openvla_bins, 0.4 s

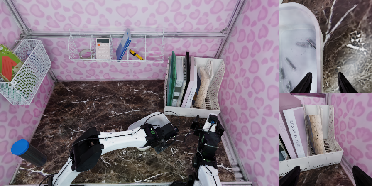R 339 134 803, 35 -65 68, 94 25 -25, 92. L 108 259 854, 25 32 91, 50 77 -41, 47. Camera 885, -1 -64 -77

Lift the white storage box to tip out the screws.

128 128 128 128 128 128 255 128 131 135 128 128 128 127
